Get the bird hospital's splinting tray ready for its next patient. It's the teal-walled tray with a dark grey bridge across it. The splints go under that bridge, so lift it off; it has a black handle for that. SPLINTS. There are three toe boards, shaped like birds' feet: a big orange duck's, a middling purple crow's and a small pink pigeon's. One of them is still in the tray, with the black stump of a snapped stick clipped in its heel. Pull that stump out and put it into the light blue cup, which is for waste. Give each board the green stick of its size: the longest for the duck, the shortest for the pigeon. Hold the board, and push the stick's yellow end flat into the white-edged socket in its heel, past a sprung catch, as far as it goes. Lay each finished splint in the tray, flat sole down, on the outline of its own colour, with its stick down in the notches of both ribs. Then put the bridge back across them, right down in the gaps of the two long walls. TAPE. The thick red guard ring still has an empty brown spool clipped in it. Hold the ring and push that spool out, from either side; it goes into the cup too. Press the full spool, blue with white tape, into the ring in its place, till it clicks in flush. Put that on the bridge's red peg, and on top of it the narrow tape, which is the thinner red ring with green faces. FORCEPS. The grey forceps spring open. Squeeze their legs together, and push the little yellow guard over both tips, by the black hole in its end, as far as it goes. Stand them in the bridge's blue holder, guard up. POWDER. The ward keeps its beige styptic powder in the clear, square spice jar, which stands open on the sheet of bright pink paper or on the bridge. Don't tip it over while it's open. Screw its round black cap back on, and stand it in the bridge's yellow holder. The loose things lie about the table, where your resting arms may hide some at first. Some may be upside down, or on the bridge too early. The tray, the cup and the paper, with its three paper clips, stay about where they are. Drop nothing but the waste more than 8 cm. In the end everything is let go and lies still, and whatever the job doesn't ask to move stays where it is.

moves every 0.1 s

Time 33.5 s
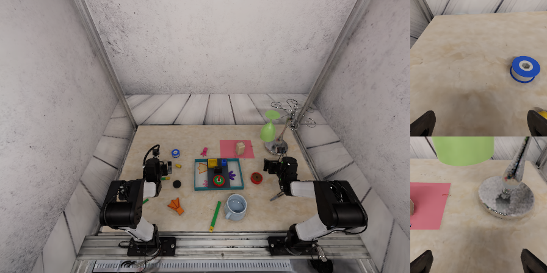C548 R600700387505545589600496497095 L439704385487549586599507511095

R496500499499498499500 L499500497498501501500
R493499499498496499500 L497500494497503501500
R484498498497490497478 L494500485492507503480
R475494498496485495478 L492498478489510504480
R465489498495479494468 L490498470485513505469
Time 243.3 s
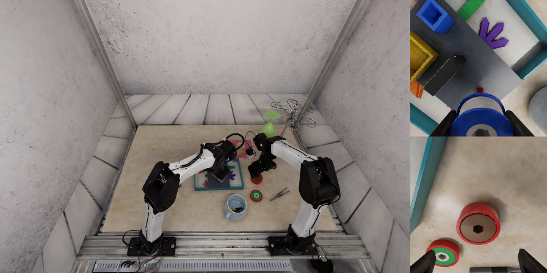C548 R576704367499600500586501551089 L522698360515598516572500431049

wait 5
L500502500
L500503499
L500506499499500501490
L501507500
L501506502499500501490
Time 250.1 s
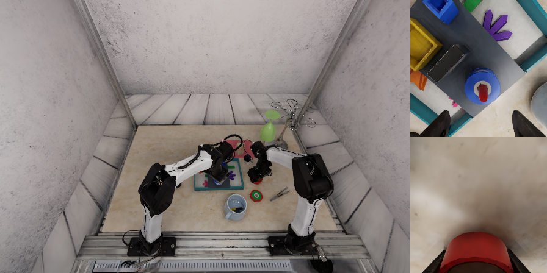C548 R576719367499600500586501551061 L519697358514598517573502432064

L500504498
L500503499
L500503500
L500503500
L500503500
L500503500
L500503500
L500503500
L500503500
L500503500
L500503500
L500503500
L500503500
L500503500
L500502500
hold
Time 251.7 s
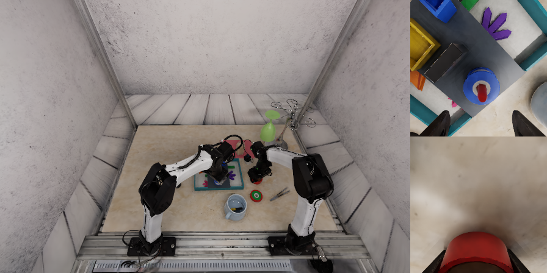C548 R576719367499600500586501551061 L519697357513598516573501432064

hold
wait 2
R500495500 L497500496501500499500
R500491500 L493501493502500498500
R499478500 L483500483505500495500
R498464502 L475493476508501491500
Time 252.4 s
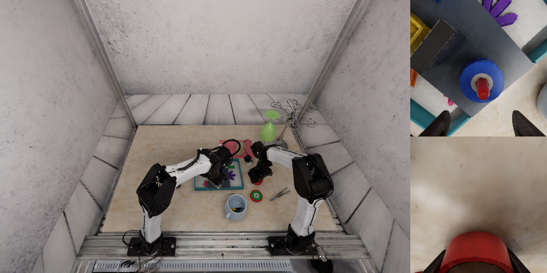C548 R576718365500600497586502551061 L515702353512598515573501431064

R492454504503500501490 L473483474512501487500
R487449504504500501490 L476479477515502485500
R485454500 L481483482514502486500
R477460496 L481488482513502487500
R473463493 L481491481513501487500
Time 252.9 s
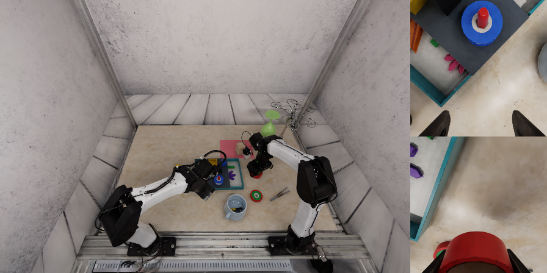C548 R572703367499600499585501552061 L503700342524594525572501430064

R468463493 L478491479513501487500
R464467494 L481489482512501488500
R463472494 L484489485511502489500
R461476493 L486491487510502491500
R474488495 L490495491507501493500
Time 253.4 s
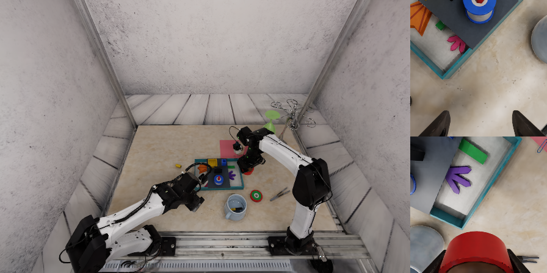C548 R555689365498600502584501554061 L493698332536586537570501429064

R472495495498503499490 L494495495505501495500
R469499495498503499490 L496496498504500496500
R459497498 L496497497504500496500
R452501497 L497496497503500496500
R453506496 L499495500503500497500
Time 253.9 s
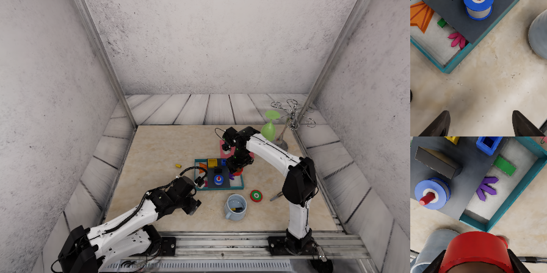C548 R541687362499600500584501555061 L491698330539584539570501429064

R458510496500502500490 L500496501502500498500
R470509499 L500497501
R475510501 L500497501
R478510502501503501490 L500497501
R477511502 L500497501
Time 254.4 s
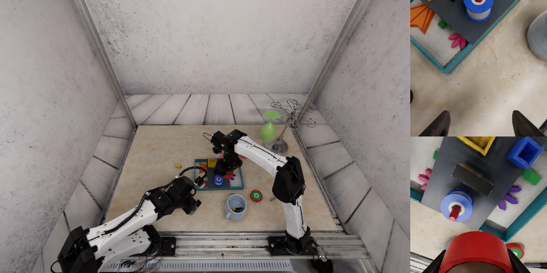C548 R531691360500600499584501554061 L491698330539583539570501429064

R477511502 L500498501
R479510503
R482508504502501502490
R485506505502501502490
R485506506503501502490
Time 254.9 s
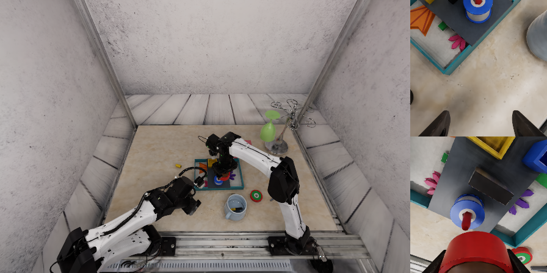C548 R527693359501600498584500554061 L492697330540582540570501428064

R485507506503501502490
R484509505502501502490
R484509505502501502490
R486508506502501502490
R488505506503501502490
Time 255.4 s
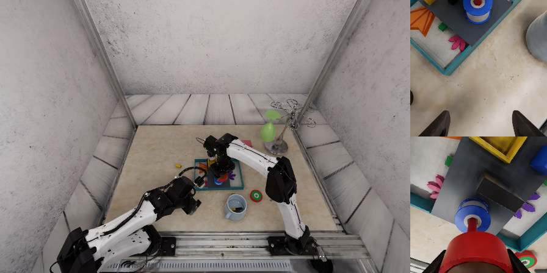C548 R525695359501600498585500553062 L492697330540582540570501428064

R490503506503500503490
R490503506503500503490
R491503505502500502490
R492503504
R493502503
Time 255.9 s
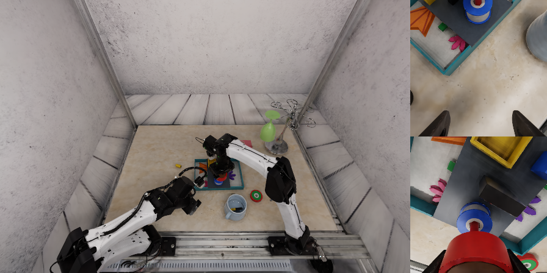C548 R523696360500600499585501553062 L492697330540582540570501428064

R494502503
R496501502
R498500501
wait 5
R501502500
R501503499
R501506499499500499490
R501508499498500498490
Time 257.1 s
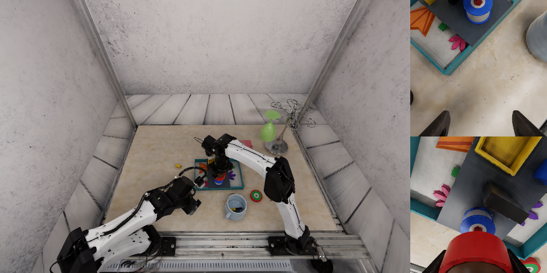C548 R522696360499600500585501553062 L492697330540582540570501428064

R501511498498500497490
R501511498497500497490
R502507498
R502504499
R502504499
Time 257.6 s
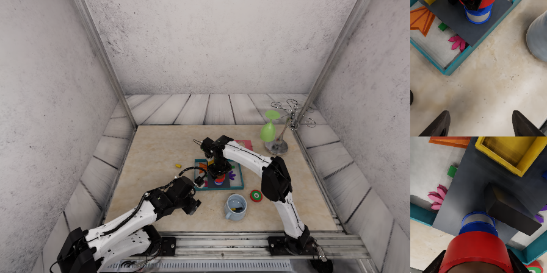C548 R522700360501600498585500553062 L492697330540582540570501428064

R502506499500500500490
R502509500
R502512499501500501490
R502511499
R501508500
R500503501
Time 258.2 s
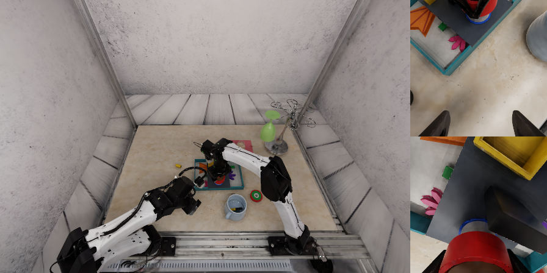C548 R522704360502600498585500553062 L492697330540582540570501428064

hold
hold
R502499499
R502498499
R501497499
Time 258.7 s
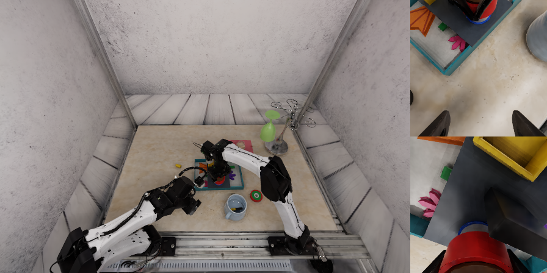C548 R522705360502600498585500553062 L492697330540582540570501428064

R501496499
R501496499
R501496500
R501496500
R501496500
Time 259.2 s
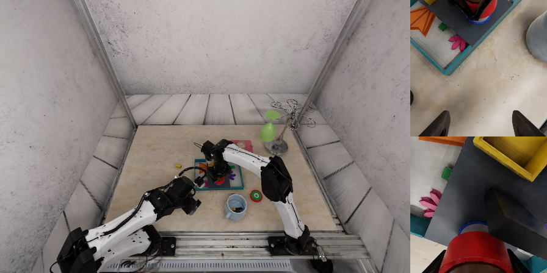C548 R522705360501600499585500553062 L492697330540582540570501428064

R501497500
R501498500
R501498500
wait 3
R501502499
R501506499
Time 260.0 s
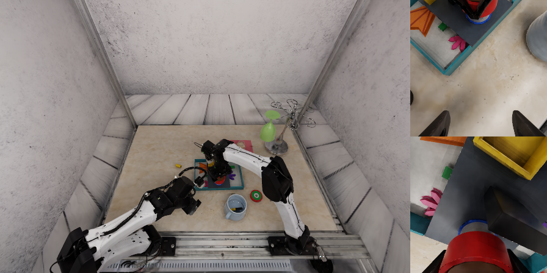C548 R522705360501600499585500553062 L492697330540582540570501428064

R502512498499500498490
R503517497498500498490
R505522496497500497490
R506528494496500496490
R507534493494500494490
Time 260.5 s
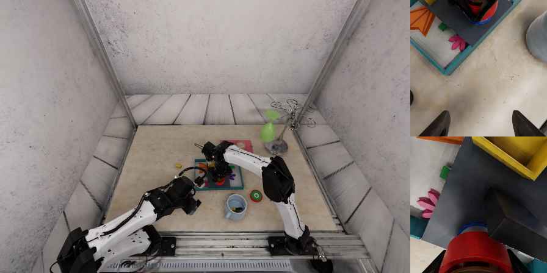C548 R522707360500600500585500553062 L492697330540582540570501428064

R508537492493500493490
R509539492493500493490
R510543490492500492490
R510540490492500492490
R510536489492500492490
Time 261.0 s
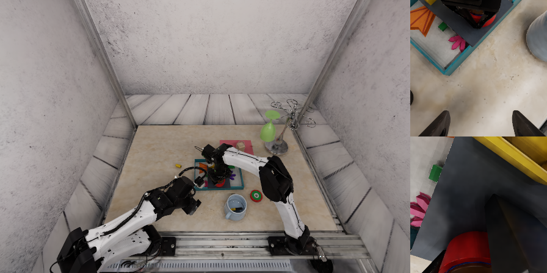C548 R522711360501600499585500553062 L492697330540582540570501428064

R511534489492500492490
R511534489492500492490
R509530491493500493490
R507526492494500494490
R504517496496499497490
R500508499499500499490
R498505500500500500490
R497501501
R498502502
R498502503
R498502502
R498502502
R498502502
R498502502
R498502502
R498503501
R499504501
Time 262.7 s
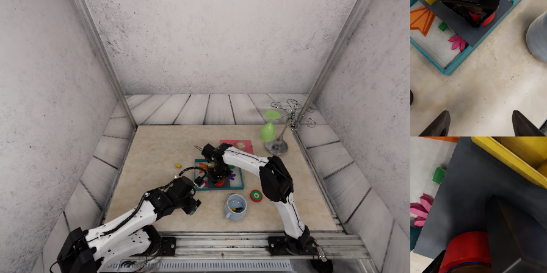C548 R522710360500600500585500553062 L492697330540582540570501428064

R499505500
R500505501
R500505500
R500504500
hold
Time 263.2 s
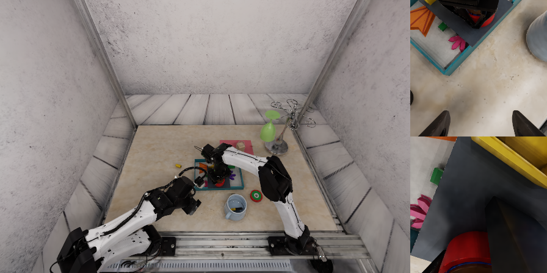C548 R522711360501600499585500553062 L492697330540582540570501428064

hold
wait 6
R501501499500500500517
R501501499500500500517
R501501499500500500515
R502501499
